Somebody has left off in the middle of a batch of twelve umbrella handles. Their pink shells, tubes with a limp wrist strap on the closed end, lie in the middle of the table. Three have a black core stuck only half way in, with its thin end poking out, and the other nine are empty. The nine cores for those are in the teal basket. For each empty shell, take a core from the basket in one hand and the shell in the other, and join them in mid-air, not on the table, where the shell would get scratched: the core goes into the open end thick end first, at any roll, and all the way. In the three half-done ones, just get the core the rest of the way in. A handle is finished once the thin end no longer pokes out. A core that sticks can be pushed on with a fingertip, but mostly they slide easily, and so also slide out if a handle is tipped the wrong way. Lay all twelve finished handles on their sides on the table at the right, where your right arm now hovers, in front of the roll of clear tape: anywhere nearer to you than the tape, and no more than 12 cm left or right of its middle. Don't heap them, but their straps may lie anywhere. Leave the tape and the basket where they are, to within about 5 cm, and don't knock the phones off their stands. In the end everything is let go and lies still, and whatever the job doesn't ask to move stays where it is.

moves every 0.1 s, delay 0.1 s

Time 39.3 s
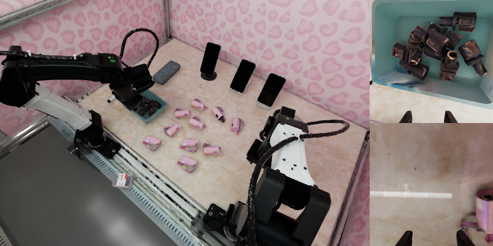C555 R562666322504600506580500440040 L446660387496592539576528441029

R465497524497518504500 L489499500515497499500
R466496526498518503500 L490499500515497498500
R467496527499518503500 L491499500515498497500
R466497526498518503500 L493498501515498496500
R466497526498518503500 L493498501515498495500
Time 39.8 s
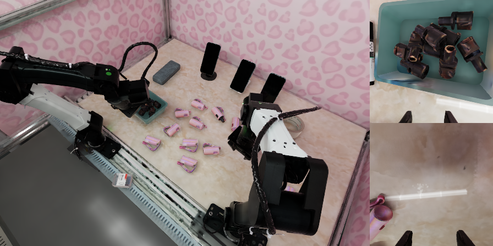C555 R547666336502600506569503428040 L445661383501585552575534443029

R467498526498518502500 L493498501515498495500
R467498526498518502500 L493497501514499494500
R468498525497518502500 L493497502514499493500
R468498525497517502500 L493496502513499492500
R468499525497517502500 L493497502513500492500
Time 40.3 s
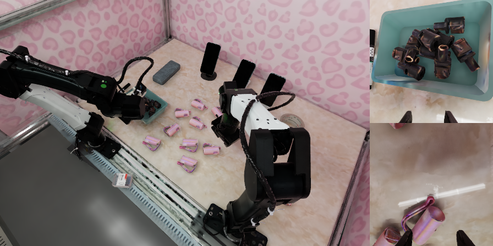C555 R535667348501600508557506418040 L445662380510579561575534444029

R468499524497516502500 L493497502513500492500
R468500523496516502500 L493497502512500492500
R468500523496515502500 L493496501512500491500
R468501522495515502500 L493496501511501491500
R469501520494514502500 L493496501511501490500
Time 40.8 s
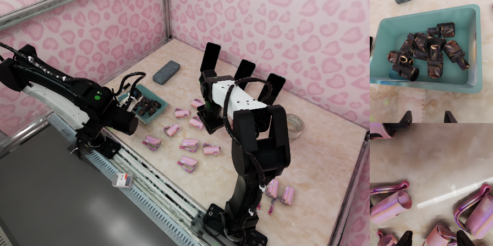C555 R521667362500599511542510410040 L445663377521572566575531442029

R469502519494514501500 L493495505509499493500
R469502517493513501500 L493494508508497495500
R469503515492513501500 L494493510507497498500
R470504515492512501500 L494494510507498499500
R471505514491512501500 L494495509506499500500
